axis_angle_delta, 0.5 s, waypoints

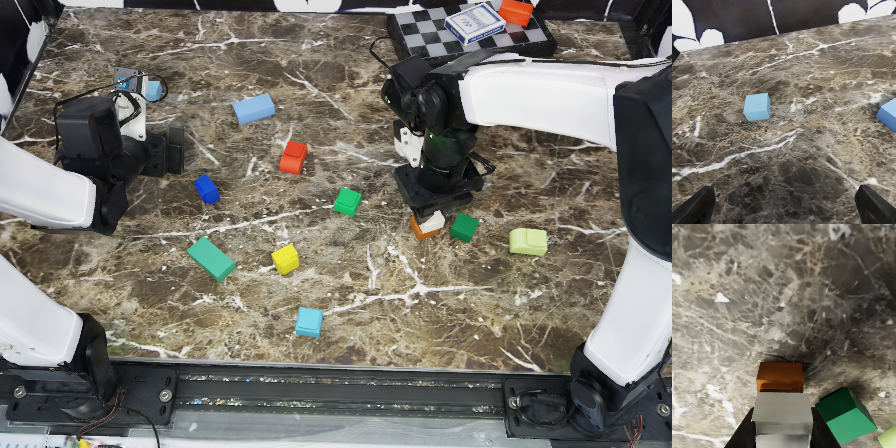R 258 -122 45, -2 -1 -100, 37 -93 0, 30. L 382 303 70, 89 2 -45, -5 -99 -16, 93. Camera -152 -1 689, 52 2 -86, 3 -100 0

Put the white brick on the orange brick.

right position: 0.2 0.3 0.7; rotation: 0.49 -0.78 -0.37 2.2; gripper: 0.0
left position: 0.0 0.0 0.0
